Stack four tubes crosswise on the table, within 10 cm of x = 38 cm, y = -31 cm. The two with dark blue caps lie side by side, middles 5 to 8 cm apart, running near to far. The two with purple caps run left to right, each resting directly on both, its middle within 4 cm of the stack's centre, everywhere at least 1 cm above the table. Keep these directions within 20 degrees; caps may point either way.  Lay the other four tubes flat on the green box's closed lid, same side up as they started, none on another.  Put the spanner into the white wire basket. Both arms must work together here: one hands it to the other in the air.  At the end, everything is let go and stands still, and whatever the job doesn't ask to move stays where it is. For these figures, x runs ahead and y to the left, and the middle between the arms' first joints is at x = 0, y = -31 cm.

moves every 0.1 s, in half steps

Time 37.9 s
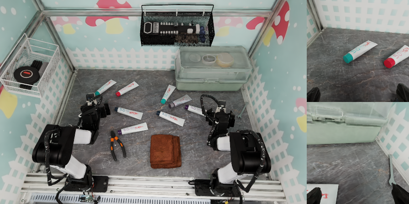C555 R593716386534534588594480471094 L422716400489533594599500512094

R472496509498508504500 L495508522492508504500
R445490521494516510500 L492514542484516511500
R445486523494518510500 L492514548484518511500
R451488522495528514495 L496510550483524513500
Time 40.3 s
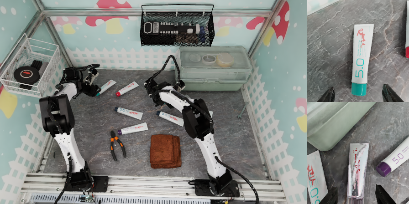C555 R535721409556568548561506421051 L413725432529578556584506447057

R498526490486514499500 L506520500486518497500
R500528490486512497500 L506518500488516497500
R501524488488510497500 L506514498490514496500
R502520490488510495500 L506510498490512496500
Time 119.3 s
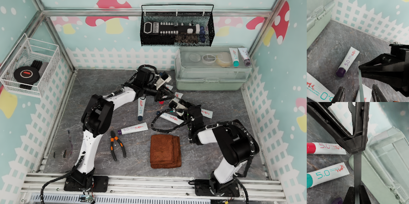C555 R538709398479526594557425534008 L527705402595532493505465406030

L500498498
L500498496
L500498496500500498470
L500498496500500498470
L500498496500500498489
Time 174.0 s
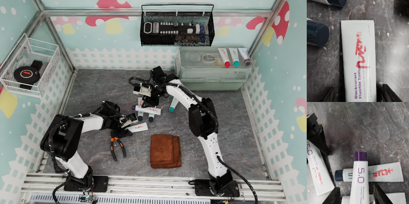C555 R485715399437577496506510599045 L467741369556582515526499403055

R504510498
R504516498
R504516498
R504514500
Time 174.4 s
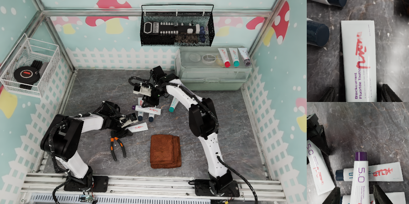C555 R485714399437577496506510599045 L467741369556582515526499403055

R502514500
R502514498
R500514498
R500514498
R500512498
R500512498
R508500502498516500500 L498500498500500500465
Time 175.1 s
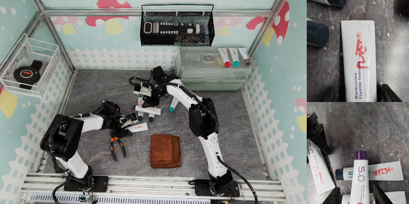C555 R485716399437577496506511599045 L467741369556582515526500403047

R516488505500532502500 L498500500500500500465
R528474509504546504500 L500500498500500500481
R531440525514554507500 L500500496500500500487
R528422537525558511500 L500500496500500500487
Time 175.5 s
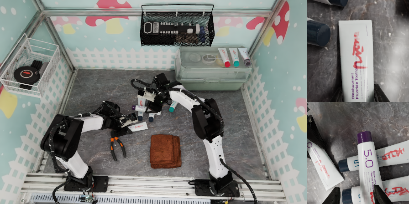C555 R491721394439579501524517596045 L467741370555582515526500404033

R528426543525560511500 L500500496500500500487
R530444539520562509500
R532456537518562507500 L500500496
R534458534518564505500
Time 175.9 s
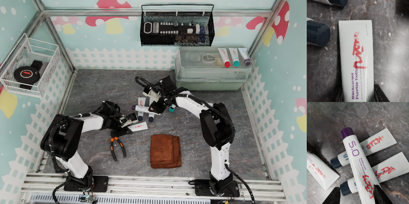C555 R498719395442579520548514586045 L467741370555582515526500404033

R532454535518564505500
R530448537520560507500 L492472494
R522450533520554507500 L486442493
R519452529518548507500 L482420495
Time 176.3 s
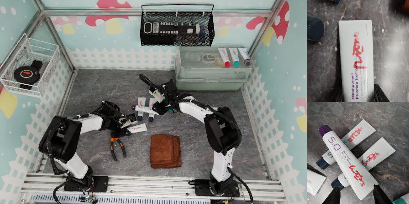C555 R504719396450579536569511572045 L466739366554583512527496404033

R521456525518550505500 L490428508506502496490
R527458523518556505500 L497446522510502496490
R531460521518560505505 L501466522510502496490
R533460520518562505505 L503472522510502496490
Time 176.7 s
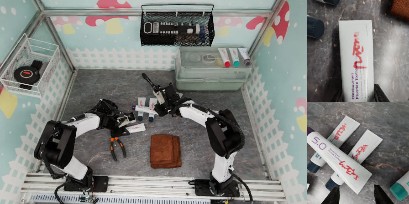C555 R509720395461580546583509555048 L464735364553584510527494404033

R537460522520564505505 L505470528514502493490
R539462522520564503500 L505470530516502493490
R539466520520566503500 L505470530516502493490
R541466520520566503500 L507474524514502493490
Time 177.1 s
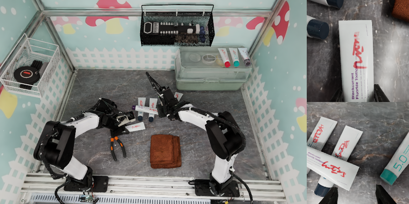C555 R515721394477580555595506531051 L464733366553584512527497404033

R543470518520566503500 L509482518510502494490
R545476518520566501500 L506490510504502496490
R549484516518566499505 L504496502
R551494514514566495505
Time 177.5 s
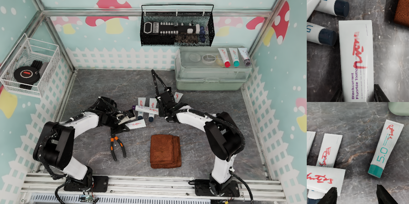C555 R520721395493577563600505504054 L465731369555582515526500403033

R549506516512564493500
R543512520512560493500 L500504498
R533500522514550493500 L500504498
R525490525516542495500 L500504498
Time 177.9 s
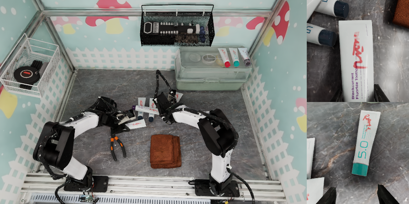C555 R526727395512578561598501480056 L465731368556582515526500403033

R519484527516534495500 L500504498
R515486525516530495500 L500504498
R515490523514526495500 L500504498
R515490523514526493500 L500504498
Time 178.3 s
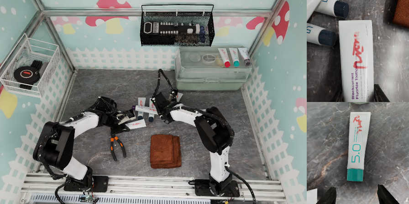C555 R528729396519577561595501469056 L465731368556582515526500403033

R515488523514526493500 L500504498
R513484523514522493500
R511480520514516495500
R509478516514512495500
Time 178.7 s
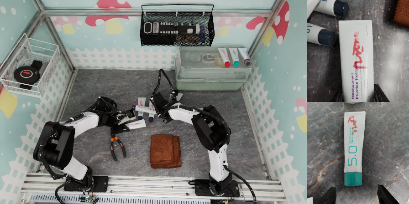C555 R529730397523577560593500464056 L465731368556582514526500403033

R507476516514510495500
R507476516514508495500
R507476516512508493500
R505478516512508495500
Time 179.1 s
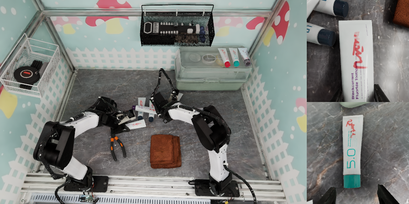C555 R530728398525575561592500461056 L465731368556582514526499403033

R503484512508506496500
R502494504
hold
R500504498
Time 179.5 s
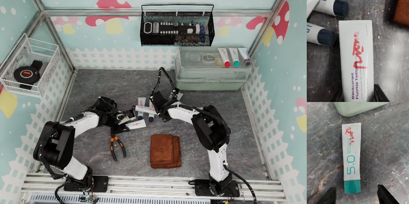C555 R530727399528573563591500459056 L465731368556582514526499403033

R498502498
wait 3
L507470526498500496490
L516440551494498494490
L526436575494500492490
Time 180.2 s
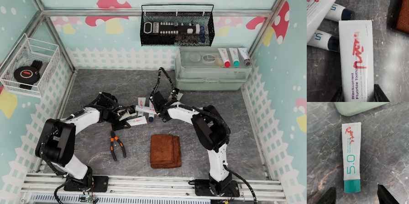C555 R530727399528573563591500459056 L467726375556581514526499403033

L528452575492502490490
L523482563484504493490
L513500531484504495490
L518498533486510497490
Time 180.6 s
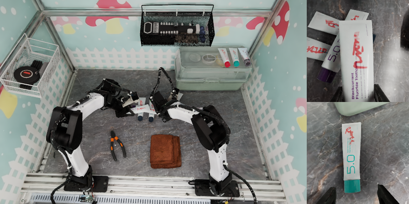C555 R530727399528573563591500459056 L471722387559580511525494403033

L526492541488514497490
L537490562490518496490
L528496541492514496490
L529504529490520498490
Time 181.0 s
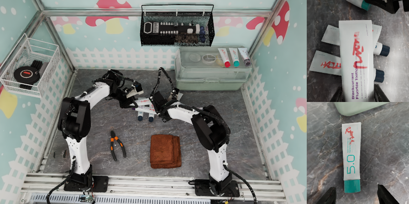C555 R530727399528573563591500459056 L476720399560580505520492402033

L535510528488524501490
L542510542490526500490
L535512524490524500490
L528524499488522503490
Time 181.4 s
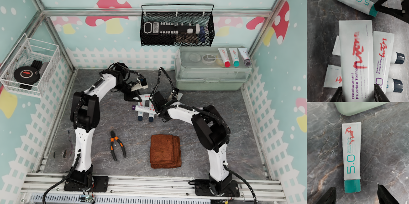C555 R530727399528573563591500459056 L482721409560580499510491401033

L523530487488522503490
L521534487488520503490
L520534489490518502490
L515528487492516500490
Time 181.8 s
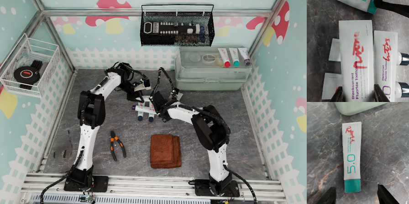C555 R530727399528573562591500459056 L485726410558581492503488401033

L513522487492514500490
L512518489494512500490
L514518491494512500490
L514520489494512500490
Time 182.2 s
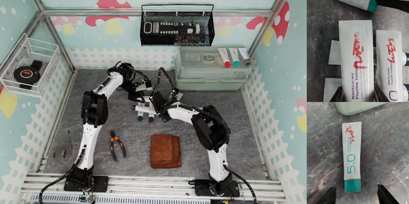C555 R530727399528573562591500459056 L486728412557581489499488401033

L514520489492510500490
L509516486492508500490
L505512482492506500490
L503506482494506500490
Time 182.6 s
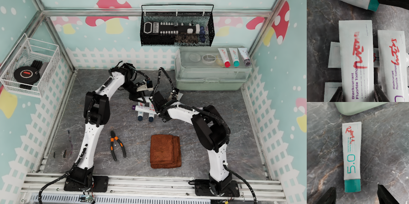C555 R530727399528573562591500459056 L487730412557581487497487401033

L503506484494506500490
L503506484496504500490
L503506486496504500490
L503508486
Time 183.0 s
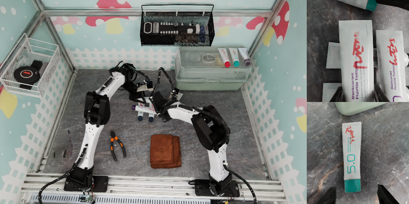C555 R530727399528573562591500459056 L487730411556581486495486401033

L502506490
L500506492
L498504494
L498504494
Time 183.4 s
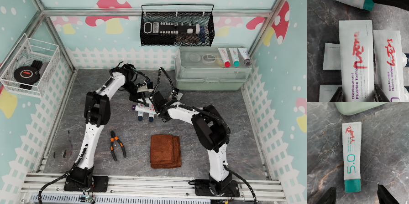C555 R530727399528573562591500459056 L488730410556581485494485401033

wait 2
L500496504
L500496504
L500496504
L500496504
L500496504
L500496504
L500496504
L500512506
L500530510
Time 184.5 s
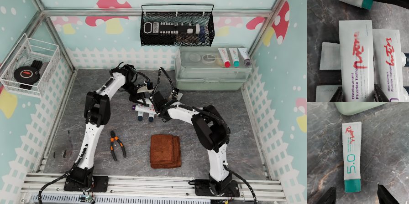C555 R530727399528573562591500459056 L488731410556581484494485401033

L500540508
L500552504
L498546500
L498534500
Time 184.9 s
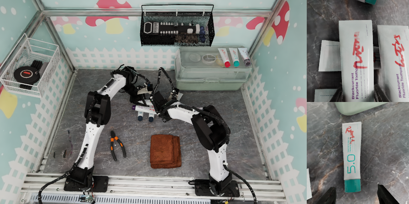C555 R530727399528573562591500459056 L488735410556581485494485401033

L498520502500500502514
L500516500498500502512
L498516500498500502508
L498514500
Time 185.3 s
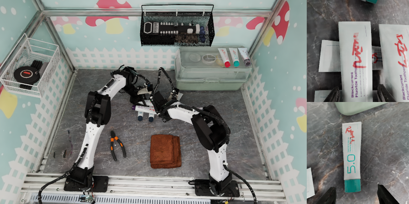C555 R530727399528573562591500459056 L488736410557581485494485401044

L498514500
L498510500
L498508500
L498506500
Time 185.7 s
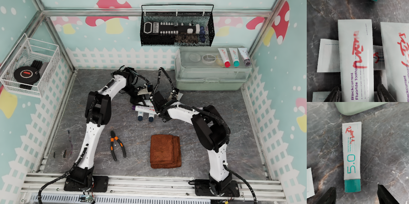C555 R530727399528573562591500459056 L488737410556581484494485401044

L498468504506500500500
L498430508512500497500
L497400512514500495500
L497370514518500495500
